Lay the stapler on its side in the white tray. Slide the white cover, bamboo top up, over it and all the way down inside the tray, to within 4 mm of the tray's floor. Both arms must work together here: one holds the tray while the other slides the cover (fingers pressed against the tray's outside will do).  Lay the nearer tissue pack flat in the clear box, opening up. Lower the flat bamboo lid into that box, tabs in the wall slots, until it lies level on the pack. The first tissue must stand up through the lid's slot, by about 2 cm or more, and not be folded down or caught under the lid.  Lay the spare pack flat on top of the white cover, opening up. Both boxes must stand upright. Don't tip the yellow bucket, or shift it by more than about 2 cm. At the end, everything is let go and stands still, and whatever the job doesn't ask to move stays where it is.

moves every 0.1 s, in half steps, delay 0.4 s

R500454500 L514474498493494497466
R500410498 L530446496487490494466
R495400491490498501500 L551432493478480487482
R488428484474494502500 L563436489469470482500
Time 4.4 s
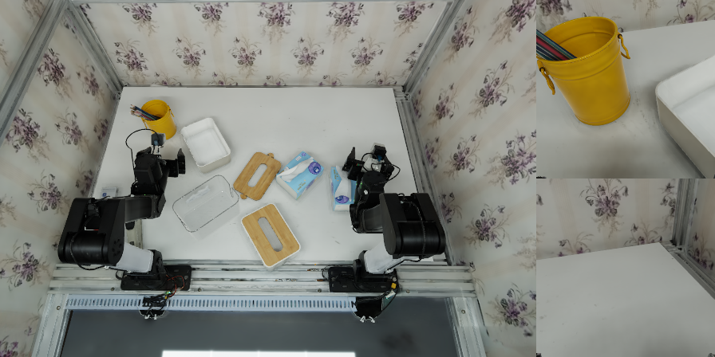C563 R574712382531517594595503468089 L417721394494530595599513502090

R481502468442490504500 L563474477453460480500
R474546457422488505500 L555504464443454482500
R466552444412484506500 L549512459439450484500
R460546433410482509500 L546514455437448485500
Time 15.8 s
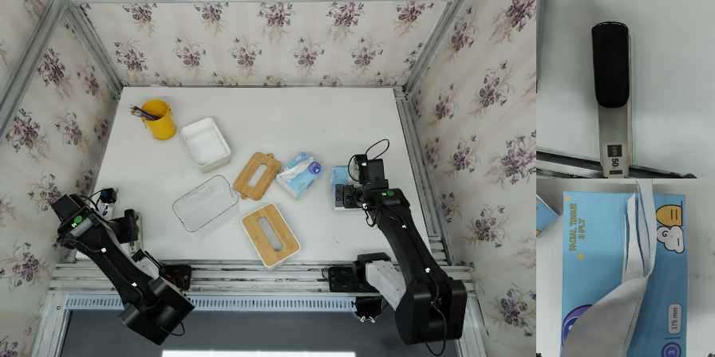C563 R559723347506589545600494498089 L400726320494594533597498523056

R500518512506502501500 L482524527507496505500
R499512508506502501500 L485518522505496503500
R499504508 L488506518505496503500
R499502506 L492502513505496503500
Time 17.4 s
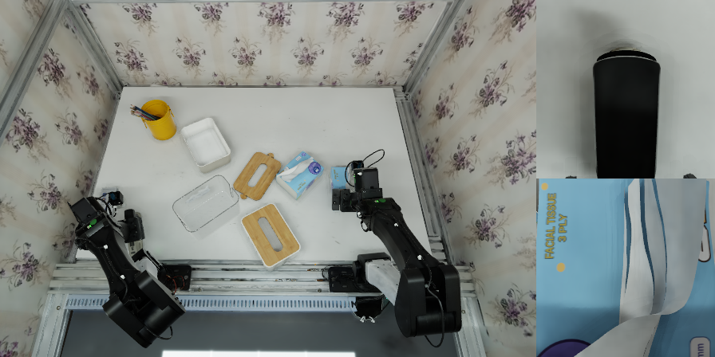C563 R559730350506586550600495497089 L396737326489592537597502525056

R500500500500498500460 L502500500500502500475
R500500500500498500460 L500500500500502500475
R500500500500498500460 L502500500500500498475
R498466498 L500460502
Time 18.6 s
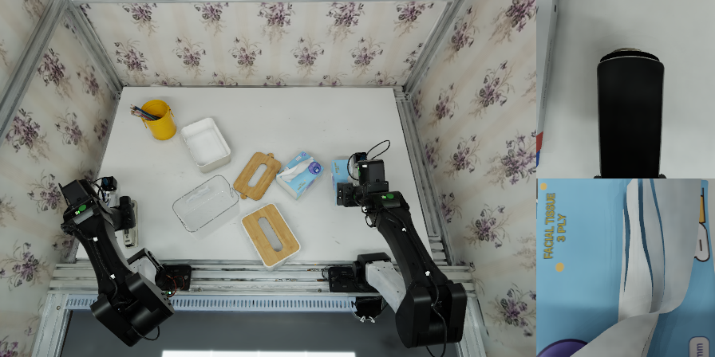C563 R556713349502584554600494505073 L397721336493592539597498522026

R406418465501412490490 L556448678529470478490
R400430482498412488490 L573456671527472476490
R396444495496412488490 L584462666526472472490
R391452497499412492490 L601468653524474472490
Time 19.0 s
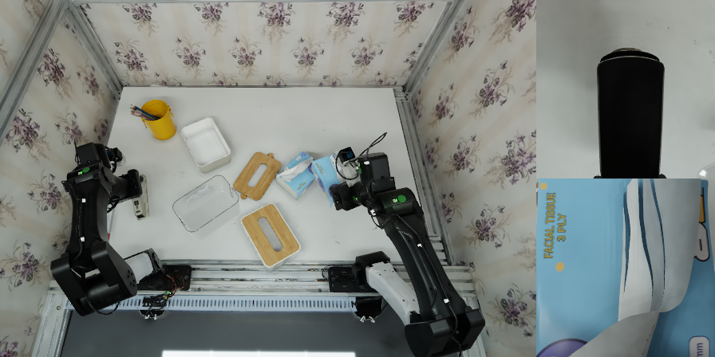C563 R545696339484582554590490543073 L405717358501592540595487529026

R389454498501412496490 L612472646525476474490
R384458492504410499490 L624476636522476471490
R378460491505410503490 L630478631520476467490
R367476491505412505490 L620478620520478467490
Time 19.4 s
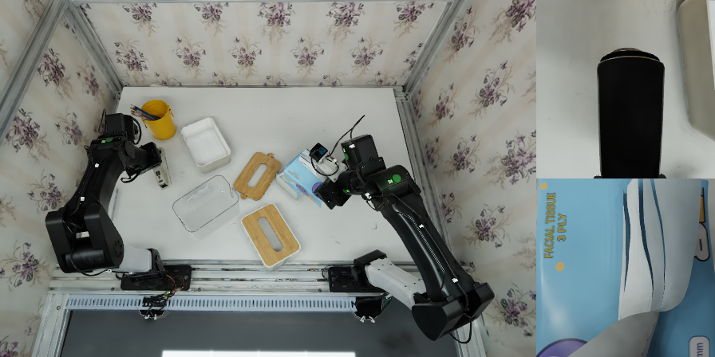C563 R531689339469587539563488577073 L420716380508589544590474535026

R359488490503416506490 L611476612518478467490
R355500490501422506490 L583470589518482473490
R354506494499426508490 L565466574517486477490
R358512498497426510490 L538464555516490484490
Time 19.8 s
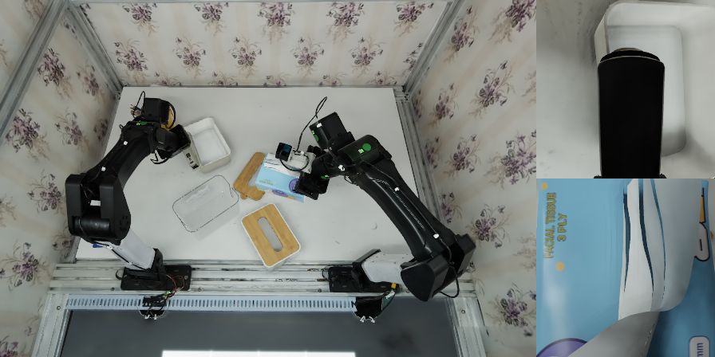C563 R515686340457588523525487596073 L442719396516587547584463540026

R360516498494426513490 L523462545516492488490
R364520495492428511490 L512464539515494492490
R365524489490430512490 L511466537515496492490
R390518481489440510490 L511466535515498494490
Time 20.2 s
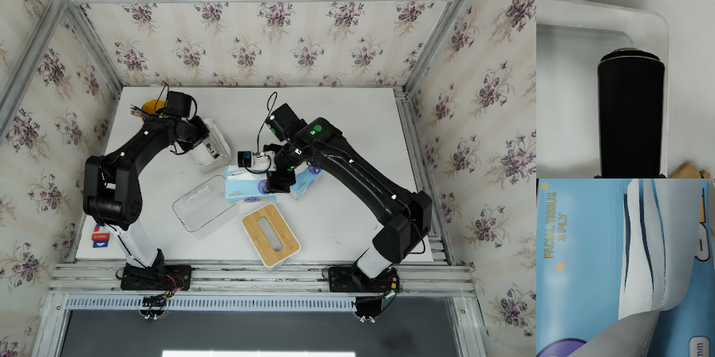C563 R494690343453588504488489599073 L452720403521585549578456544026

R417514473489450508490 L511466535515498494490
R457502468488464504490 L510470531514500496490
R477494465488474502490 L507480521510500497490
R495490464486482500490 L503492510
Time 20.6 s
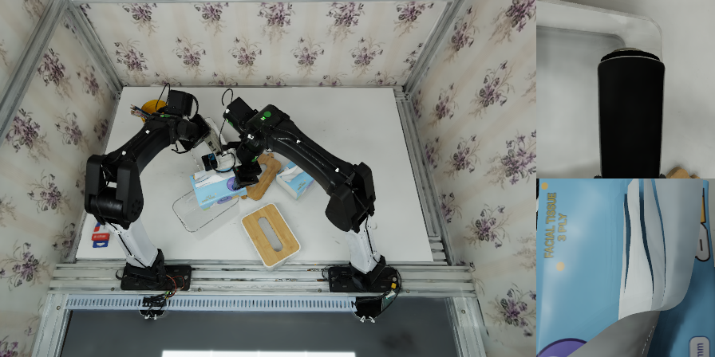C563 R471697349450586488458488590073 L453720405521584550576454546026

R501490465486488500490
R505494465486490500490 L502504498
R503494467488492500490
R502494471490492501490
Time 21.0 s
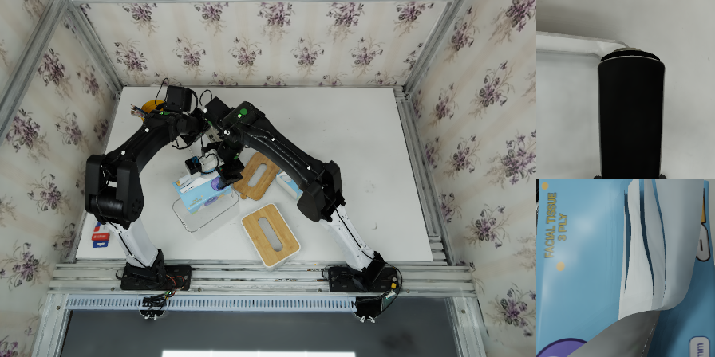C563 R465699350451585482447487584073 L454715409522580555575450543026

R500492472490494501490
R501494476492494501490
R500494484494496501490
R501496492
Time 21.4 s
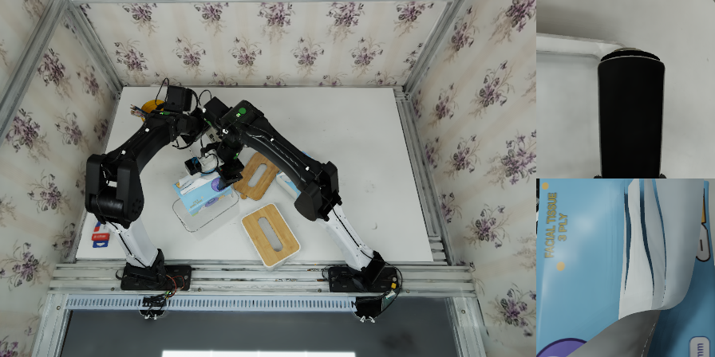C563 R466699349452585479445490583073 L454716409522580555575450543026

R500496498
hold
hold
R499500504
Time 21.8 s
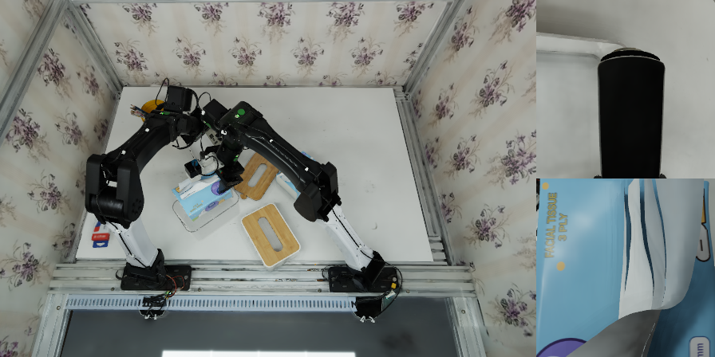C563 R466698346453584475443493582073 L454716409522580555575450543026

hold
hold
R500504502
R500504502
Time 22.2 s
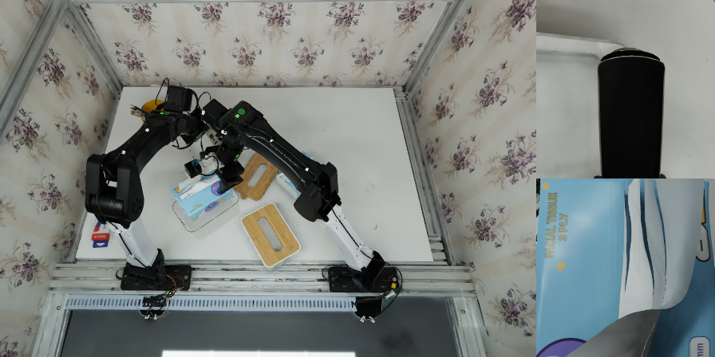C563 R466697346452584475443492582073 L454716409522580555575450543026

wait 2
R498526500503502492490 L498528498505500491490
R494550499506502483490 L497556496509500480490
R491568495512502474490 L495576497512500474490
R489574493520502467490 L494568503518498469490
R489576495525504464490 L497536523522498473490
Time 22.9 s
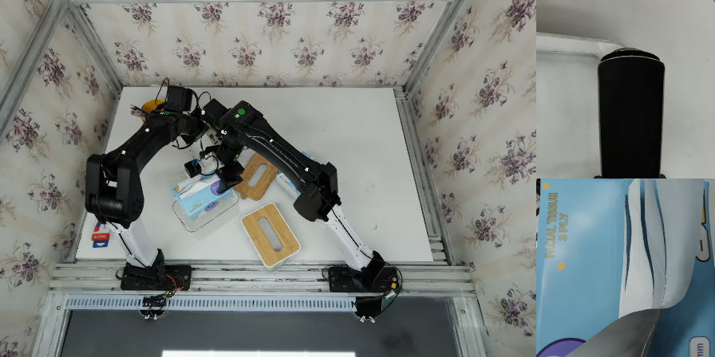C563 R465698346452584475443492582073 L454716409523580555575449542026

R492574501529506462490 L502520530523500479490
R495562511530508468490 L506508527520500483490
R498550516531508475490 L503506522516500486490
R501542520523508481490 L500506514512500488490
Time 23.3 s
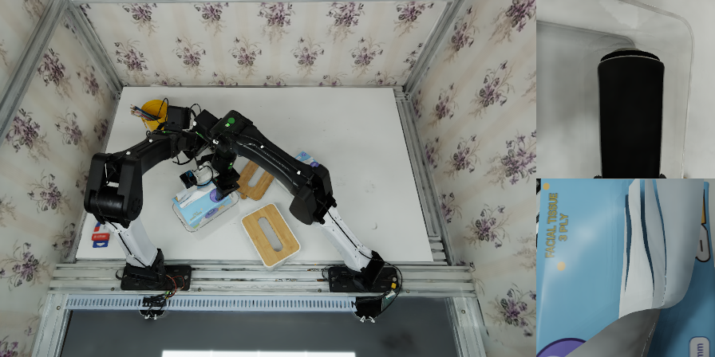C563 R463707342464591478440496580073 L454732404531577556569441543026

R503538518518508485490 L495508511509498491490
R501530518512508488490 L495506507505498493490
R504534514507506489490 L495506505
R504532512505504489490 L494506503
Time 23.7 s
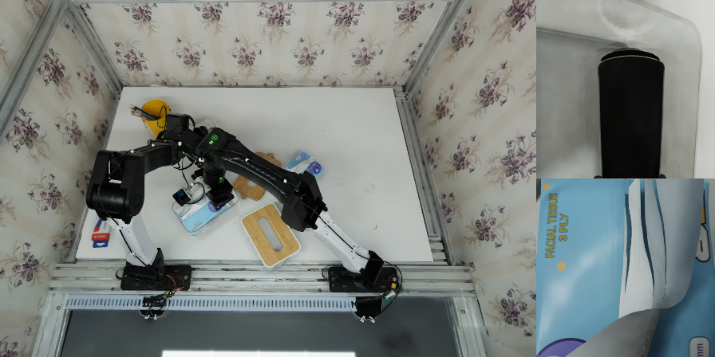C563 R462717341478597488439496579073 L455733407536571561565434538026

R503522510505504491490 L492504501
R503510508505504493490 L492506501
R505508507505504495490 L492506501
R507508507505504493490 L494504501
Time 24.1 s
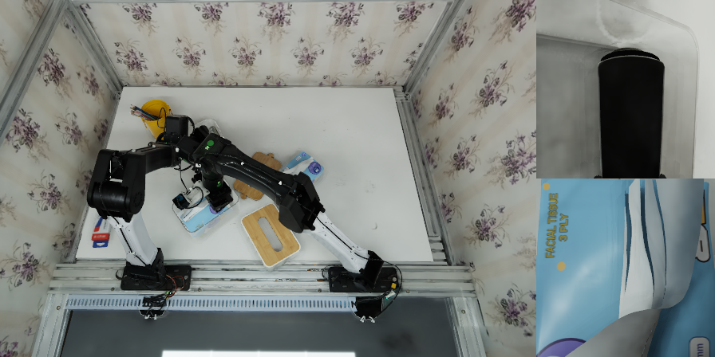C563 R462721342481598490440497580073 L456734408537569562564432537026

R507508507505504493490 L496504499
R507506507505504495490 L498504498
R507506507505504495490 L498504498
R507508507505502495490 L498504498
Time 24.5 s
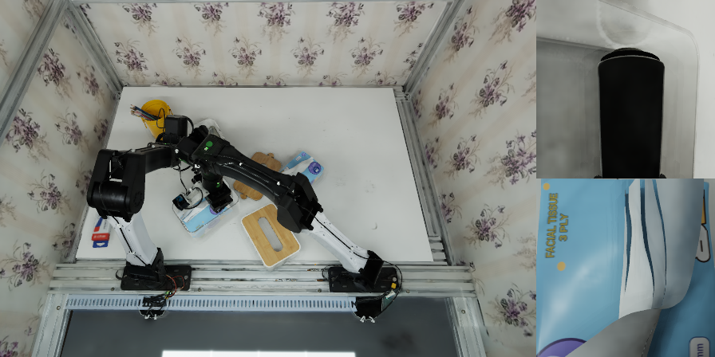C563 R461721342481598490440497580073 L455734409538568563563431537026

R507506507505502495490 L500504498
R505504505505502495490 L500504498
R505504505505502495490 L498504498
R505504505505502495490 L498504498
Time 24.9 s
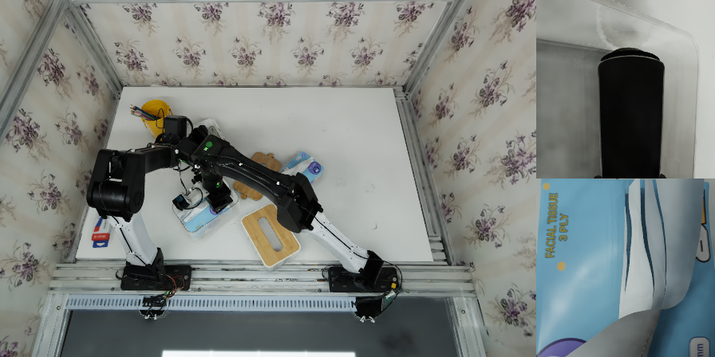C563 R461722342482598490441497580074 L455734409538568563562431536026

R505504505 L500504498
R505504507 L500504498
R505504507
R505504507 L500504498
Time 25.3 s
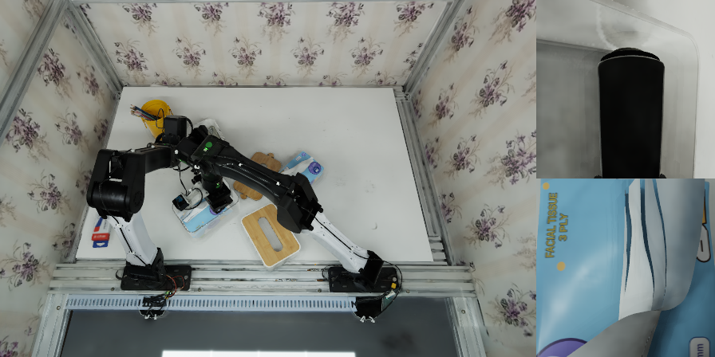C563 R461722342482598491441497581074 L455734409538568563562431536026

R505504507 L500504498
R505504505502500498514 L500504498498500502514
R505504505502500498510 L500504498498500502508
R503504504500500498508 L500504498498500502507
R493498493493498505500 L500504498
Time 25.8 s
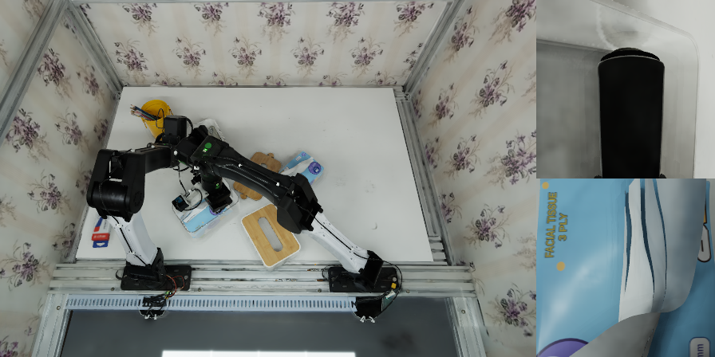C563 R461722342483598491441497581074 L455734409538568563562431536026

R490494487491498507500
R488492486491496509500
R488492486491496507500
R490472489496496513500
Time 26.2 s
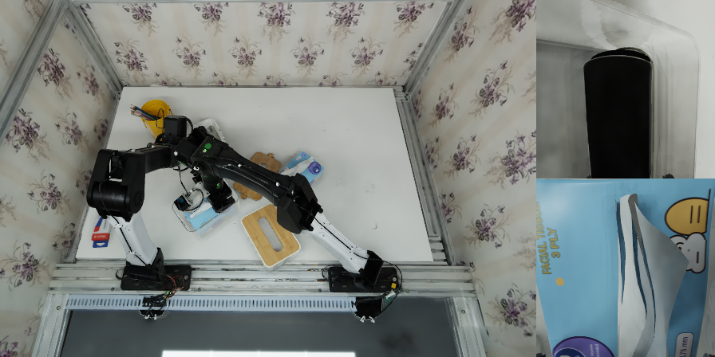C563 R463723344487599497442495581083 L455734409538568563562431537034

R495450495500498514500
R508418503488498528500
R517382508476498542500
R527348516470496557505
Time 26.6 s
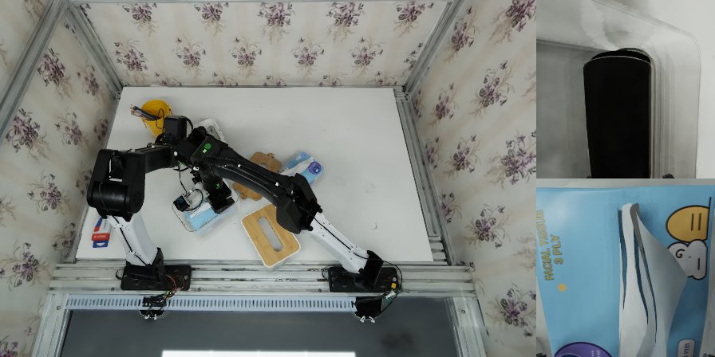C563 R462723343485599494442496581083 L454734409538568563563431537034

R531330520469496565505
R545376530480516543500
R554428539489536520500
R566476553496552499500
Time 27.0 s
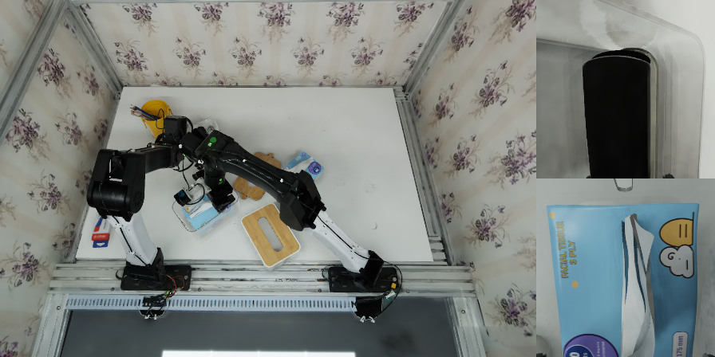C563 R463715345472595484444497583084 L454734408537568563563432537034

R565500574501564490500
R568508591506572485500 L490484487
R576510606510576482500 L480470475
R582508610511578480500 L474436457
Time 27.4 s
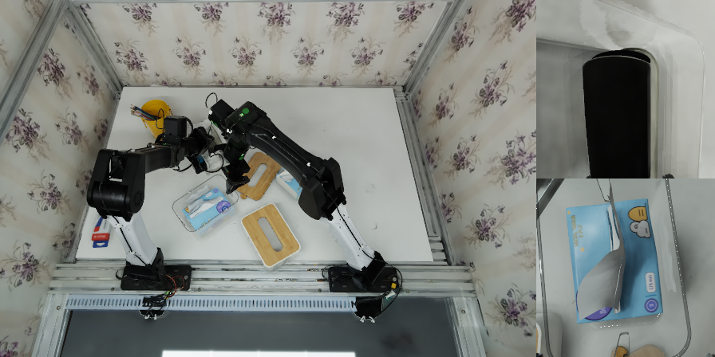C563 R473704352457588480457500590087 L454734408537568563563432537034

R584504607513578480500 L464406447
R584504605513580478500 L504394431502510502526
R585506603513580476500 L547402419499520506526
R580506596511574478500 L595438402490530514514
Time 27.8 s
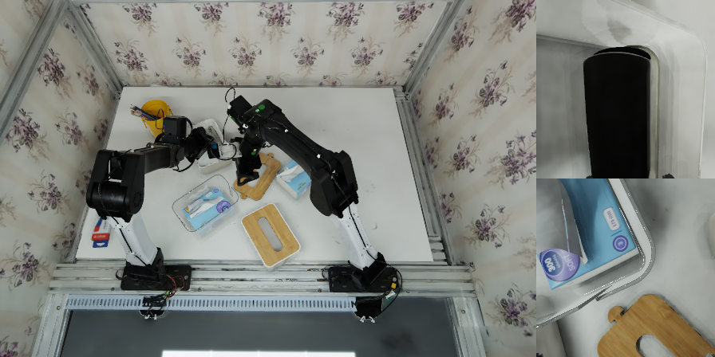C563 R482711364463593491491506599087 L453733406537570561563433539034

R573512591509568479500 L623460398484536518500
R555512573508554483500 L625468395487536522500
R542514557506542485500 L612468395489534524500
R529506532505526489500 L597468385492532527500
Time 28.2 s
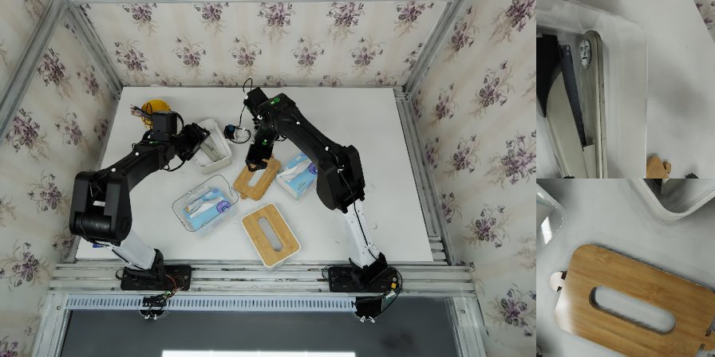C563 R493714377474597505528503596087 L457717396540570560566433534059

R517496522505516493500 L588466380494532529500
R512490514505510495500 L577466372494532531500
R510490513505506495500 L566468365494532531500
R510494513505504495500 L548468358499532535500
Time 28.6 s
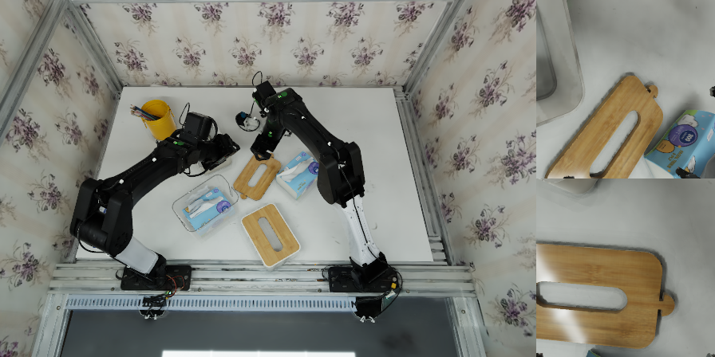C563 R497717385483598511548499588087 L480714378544579543580444521059

R510496511505504495500 L536470354503532536500
R509498509504504497500 L517470348505532536500
R507498507 L505466350507530533500
R505496505 L487466354512534539500
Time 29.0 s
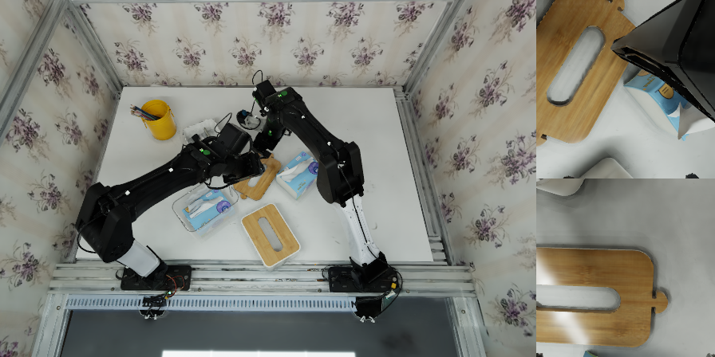C563 R498717386484598512550498586087 L496710355540586531590457501059

R502496502 L478468358518538542500
L468474373520536544500
L462486390520534544500
L461498427518522538500
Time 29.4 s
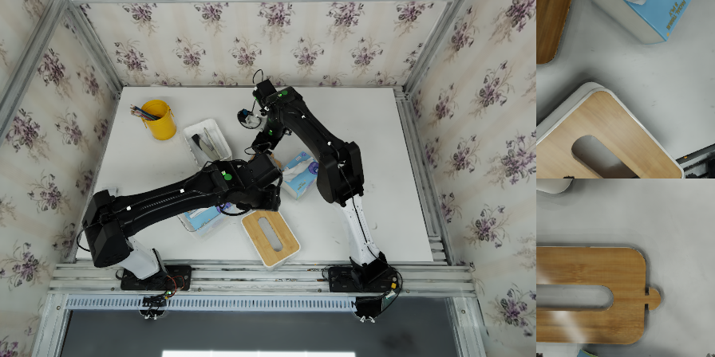C563 R499717387486598513552496585087 L502707327531592524594474477059

L461502453515514532500
L466500485511502523500
L474496502510498513500
L481498509507494507500
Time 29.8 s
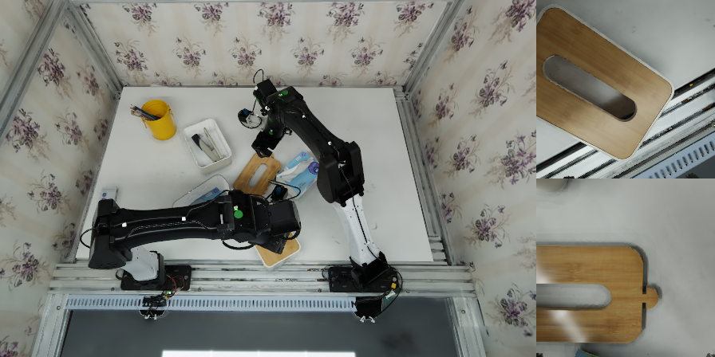C563 R499717387486598513552496585087 L501703305522594524587492451059

L485498510507494505500
L487498508505494503500
L489498508505496503500
L491498507
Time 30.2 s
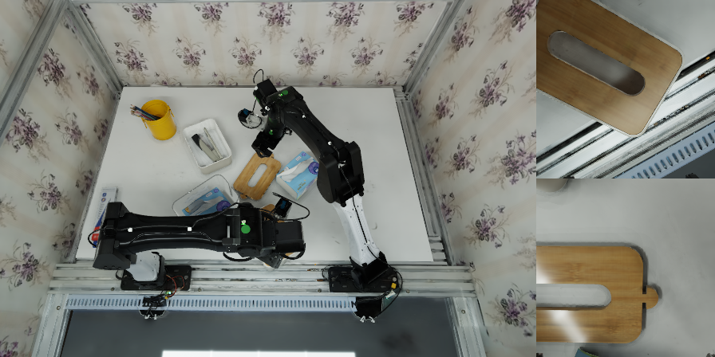C563 R499717387486598513552496585087 L498704302515595527586501449059

L495498505
L496498503
hold
hold
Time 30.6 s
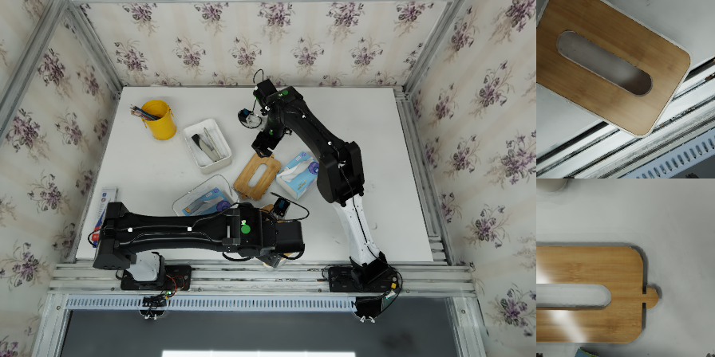C563 R499717387486598513552496585087 L496704303513595529587503450059

hold
hold
R490518487502500500460 L497518508500476498508
R482540474500500500460 L494536517500452498508
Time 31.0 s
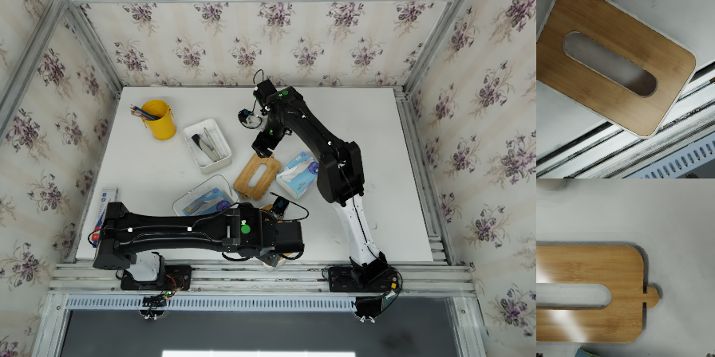C563 R499717387486598513552496585087 L496704304513595529587504451059

R477556467502502500460 L491554525500432500500
R466556471507500503460 L492568529500420502500
R461548481511500505461 L493574533500416502500
R465542495513502506481 L491572534500414500500
R473538508513502506500 L489570534502412498500
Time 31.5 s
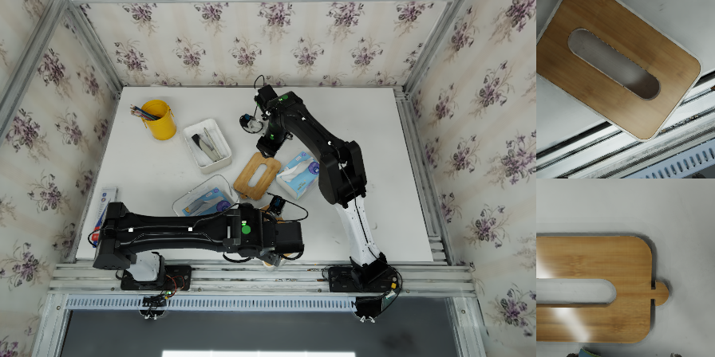C563 R500724382488599509553499585039 L496706305509595531594503465066

R479538511513502504500 L486570532502412498500
R484530512510502503500 L486572528502414500500
R484524512510502503500 L486572526500418502500
R486522512508500501500 L485568522500442502500
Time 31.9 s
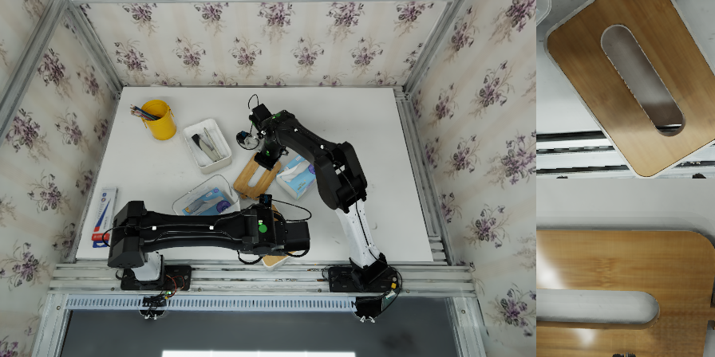C563 R497734377488599509552499585000 L496716310496595532600503505066

R489524510 L484566518498464502500
R499520518 L483560510498482502500
R508518525 L489556508498492502500
R517518534 L491546505
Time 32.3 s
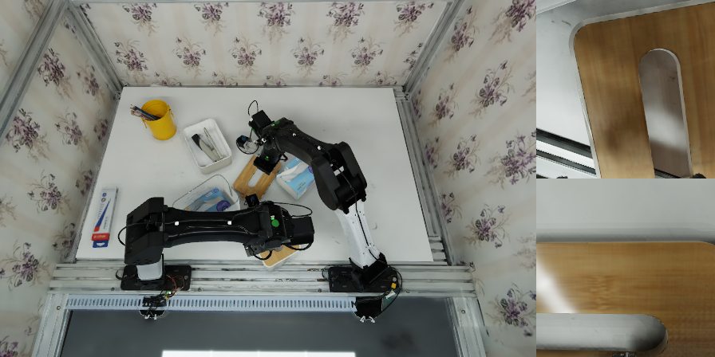C563 R496738377486598512553497585000 L496725315484594530590502543066

R520518542 L493540505
R525522547 L492528503
R528526542 L490524501
R525526537495496497500 L488520500497498507500
